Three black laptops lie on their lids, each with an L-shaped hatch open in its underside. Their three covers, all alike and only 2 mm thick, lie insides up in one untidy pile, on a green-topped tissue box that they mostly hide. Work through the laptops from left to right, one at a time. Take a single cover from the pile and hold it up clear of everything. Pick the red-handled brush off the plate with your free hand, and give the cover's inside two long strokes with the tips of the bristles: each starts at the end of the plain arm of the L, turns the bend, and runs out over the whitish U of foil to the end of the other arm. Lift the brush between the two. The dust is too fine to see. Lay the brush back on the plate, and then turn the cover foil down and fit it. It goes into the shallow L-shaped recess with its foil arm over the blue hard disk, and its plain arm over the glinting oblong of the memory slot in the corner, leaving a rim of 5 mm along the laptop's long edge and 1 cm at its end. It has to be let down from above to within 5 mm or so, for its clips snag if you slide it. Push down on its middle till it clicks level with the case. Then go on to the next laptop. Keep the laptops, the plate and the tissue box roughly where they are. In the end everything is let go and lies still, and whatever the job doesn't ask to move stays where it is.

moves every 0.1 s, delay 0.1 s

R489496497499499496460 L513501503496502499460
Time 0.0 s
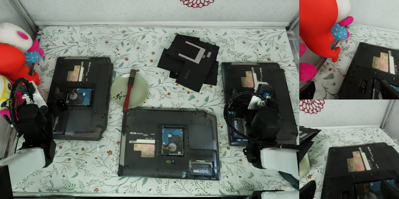C567 R583682336511533594599495490093 L402678331471535589595498532093

R478492493497498491460 L526501505491505499460
R468486490497497487464 L538499508487507498468
R466482488497497484484 L541495510486506498488
R475486489496500484492 L534498507486504498493
R477488490495502483500 L533505503483503498500
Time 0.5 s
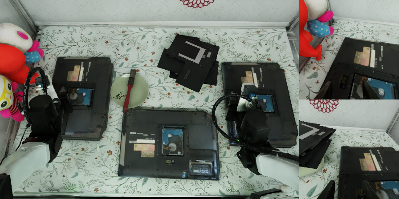C567 R571678333507534594599485498038 L416678335481545587598500521042

R476486491495502483500 L533508500482503498500
R477486491495502484500 L532505501483503498500
R481486491496502485500 L534506502483504498500
R485488491496503485500 L535510502481504498500
R488489492497503487500 L533512501481504499500
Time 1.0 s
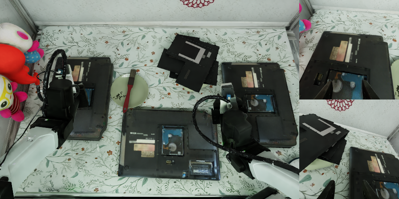C567 R558674330509538592594467504038 L431677338490560579599500512042

R495490495497500483500 L535510500481504499500
R502491498498498479500 L536510500481504498500
R504491499498497478500 L535509500482504498500
R502491500498493473500 L537509500481505498500
R500490501497490469500 L539509498480506498500
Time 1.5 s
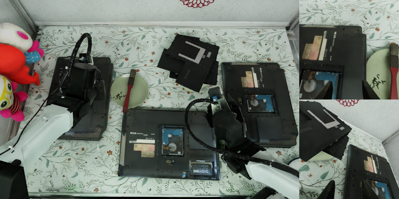C567 R556675328514541590585448510038 L447679342498574567600500503042

R499489502498490470500 L536508498481506498500
R499489502497489469500 L535509496481506498500
R499489502497489467500 L534509495481506498500
R485488505498490471500 L524509494485504499500
R471486509500492475500 L513508491490502499500
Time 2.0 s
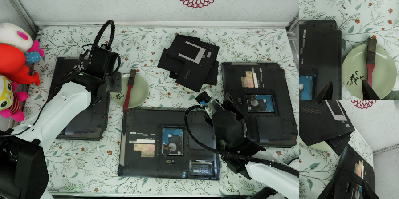C567 R556676327516541590558422525038 L462679346505585552600497494042

R459487513501494479500 L502507489493500500500
R458489514502496480500 L499505493495499500500
R463490513502498481500 L499503496497499500500
R464490512503499482500 L500502498
R466489511503500484500
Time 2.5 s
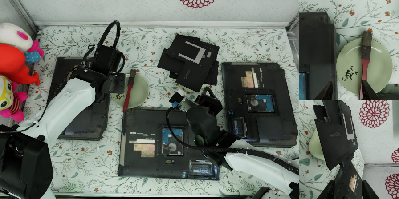C567 R539675331516538591532411531038 L464681343506588546600497493042

R470490509502500485500
R477491507502500487500
R488493504502501490500
R490495503501501491500
R489496503501501492500
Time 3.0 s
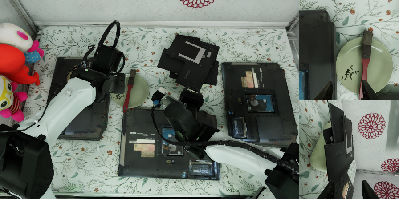C567 R529673335518534592518407531038 L464681343506589545600496494042

R486494504501501493500
R488495503501501494500
R490495502501501495500
R491496502501501495500
R491496502501501495500
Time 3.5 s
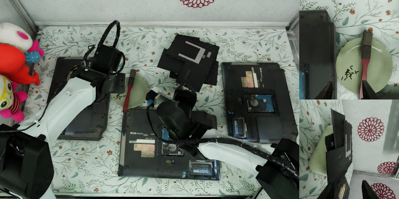C567 R524673336519533593512406531038 L464681343506589545600496494042

R490496502501500495500
R493496501501501496500
R496496500501501497500
R498496500501501497500
R498497500
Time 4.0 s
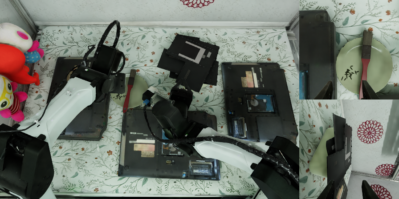C567 R522673337519532593508405531038 L464681343506589545600496494042

R498497500
R498497500
R498497500
R499497500
hold
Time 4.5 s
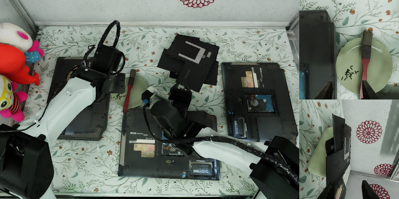C567 R522672337520531593507405530038 L464681343506589545600496494042

hold
hold
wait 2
R499510501
R499520503
R498531505
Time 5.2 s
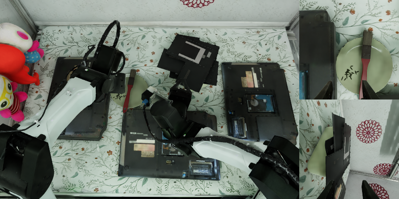C567 R522673337521531593506405531038 L464681343506589545600496494042

R499537506
R502530510502500503500
R505520514502500503500
R506506520502500504500
R507500525502499504500
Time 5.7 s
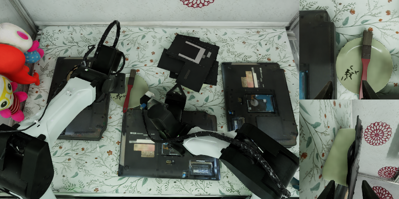C567 R521686339522532592503405532038 L464681343506589545600496494042

R506497525502499504500
R503497523502498504500
R500495515503498503494
R498493509503498502494
R498490504505498501488
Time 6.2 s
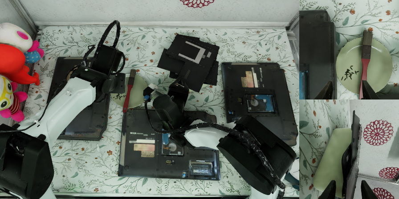C567 R523686346522531592505405530034 L464681343506589545600496494042

R498488503506498500491
R499486502507499499482
R502487501508500498487
R504489501508500498482
R505491499508500498489
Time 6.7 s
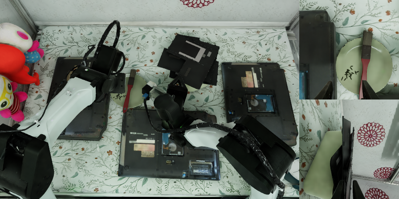C567 R522681348522524595503403524007 L464681343506589546600496494042

R504494499506500498500
R504499498503500498500
R504494498
R503488498
R503480498
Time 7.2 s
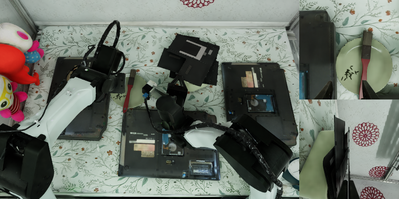C567 R522679348522519596500402520002 L464681343506589546600496494042

R503472498
R503467498
R502464499503500503499
R501472500503500503499
R501479500503500503499
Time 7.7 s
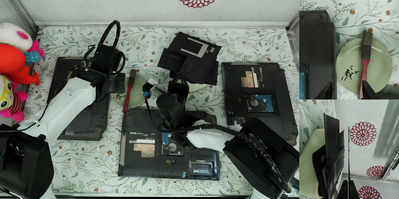C567 R523674348523519595499402520002 L464681343506589546600496494042

R502485500502500502499
R502486500502500503499
R502485500503500503499
R501484500504500504499
R501484500504500504499
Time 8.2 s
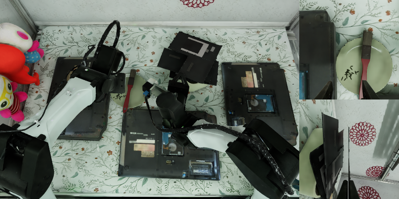C567 R523673348523520595498402521002 L464681343506589546600496494042

R501489501503500503499
R501494501
R501498501
hold
hold
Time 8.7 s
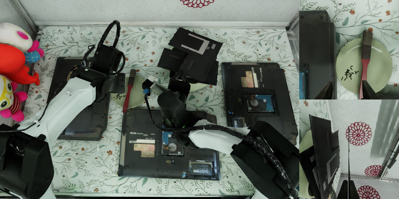C567 R523669348522518596501402518002 L464681343506589546600496494042

hold
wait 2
R500502499
R502498490499496496499 L510505496499502501500
R505494481498493491499 L521510492498505501500
R509488470497489486499 L529513489497507502500
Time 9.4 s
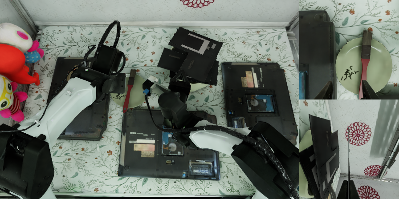C567 R524669347521518596499402518002 L465682343506589545600497493042

R507482464497486484499 L532515488497508503500
R501487473498488487499 L521510492498505502500
R500491473496487485499 L508505496
R502496470494486481499
R503502473494488483499 L497500501
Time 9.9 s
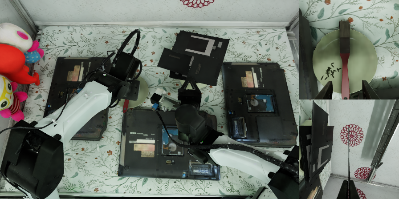C567 R528661335511516598483403518002 L476686340509590542599498483042

R503498470494487482499 L497500501
R503499468493486480499 L497500500
R502506472493488481499 L496502500
R503503470493487480499 L497502499
R504506468492486477499 L497502499
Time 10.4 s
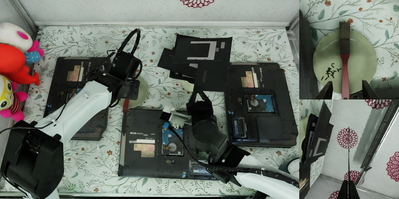C567 R531654323500516599466407515002 L476685340509590542599498483042

R504511472492488480499 L497502499
R505507469492487479499 L498502499
R505509467491487476499 L498502499
R504513472491489478499 L498502499
R506511470492488477499 L499501499
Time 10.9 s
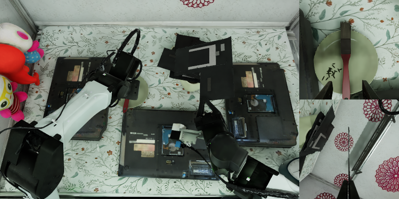C567 R534648311489519598449415511002 L475686340508590542599498484042

R507511468491487475499
R504509473492488478499
R506501470493488479499
R507500468493488477499
R506502472493489480499
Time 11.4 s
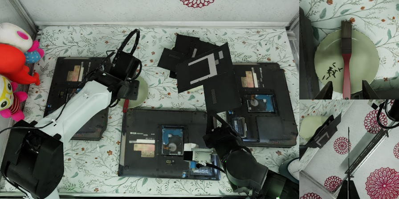C567 R537646300479526594433426506002 L475686340508590542599499484042

R509501474494490481499
R510504477494492481499
R507505477494492481499
R508504480495493483499
R509505488497497486499
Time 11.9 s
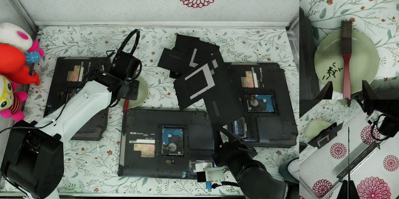C567 R539642290470533589422437498002 L475686340508590542599499484042

R510504490498498487499
R509503491498499489499
R508500490499498490499
R508498491499499491499
R508499492499499491499
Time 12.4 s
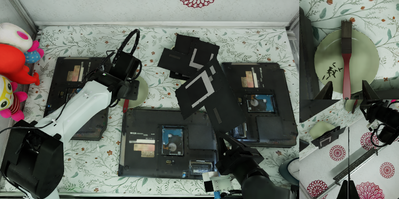C567 R541642285469538587417445494002 L475686340508590542599499484042

R508499493499499492499
R507500494499500492499
R507502496499501494499
R506502499499502495499
R505502501500502496499
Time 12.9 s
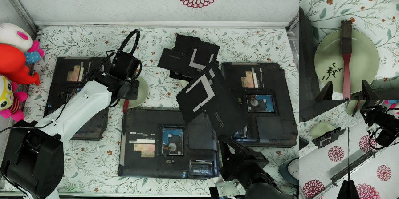C567 R542641282467540586415449491002 L475686340508590542599499484042

R504501501500502496499
R504501501500502496499
R503501501500502497499
R502501500
hold
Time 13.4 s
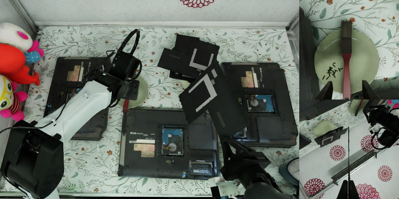C567 R543641283470541586413451493002 L475686340508590542599499484042

hold
hold
hold
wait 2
L501507505
L502514510502500499500
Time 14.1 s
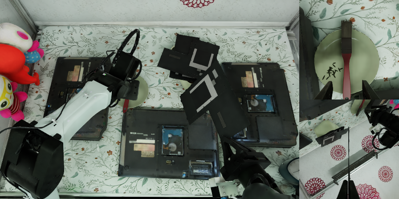C567 R543642282471541586413452493002 L475686340508591542599499484042

L502521513
L501524514
L499524511502499499493
L497525507501499500493
L497521503500500500493
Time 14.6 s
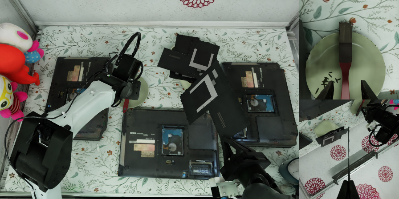C567 R543642282471541586413452493002 L476694343508590542599498485037

L497519501
L496512501500500500489
L497508501500500500491
L497505501500500500495
L497504500
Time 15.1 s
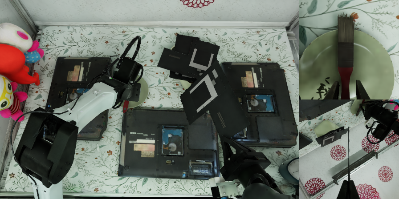C567 R543642282471541586413452493002 L476699344508591542599498485024

L497504500
L497504500
L497504499500500500475
L498503499499501501475
L500502499499501500488
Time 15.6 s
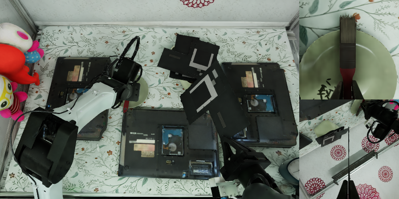C567 R543642282471541586413452493002 L475699344508590542599498486012

L500502498499501500488
L500502499499501500488
L500502499
L500502499
L500491498
L500479498
L502464495500502501490
L504450491501504501490
L511438482505510501490
L517430471508516501490
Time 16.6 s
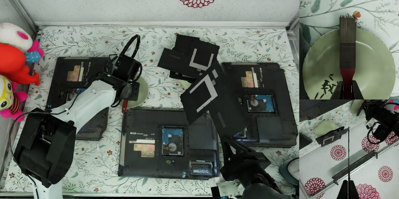C567 R543642282471541586413452493002 L474696343506592540599500484012

L523428462510521501490
L526437456510524502490
L524445453509525504490
L522449454509525504490
L521448454509525504490
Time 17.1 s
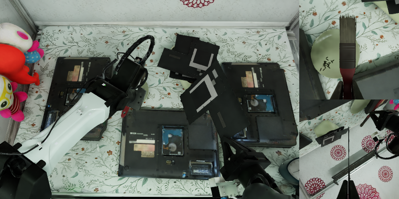C567 R543642282471541586413452493002 L483674329516587546591505459012

L521446454510525504490
L520446454510525504490
L520447453510524504490
L519447456510524504490
L519444458511524503490
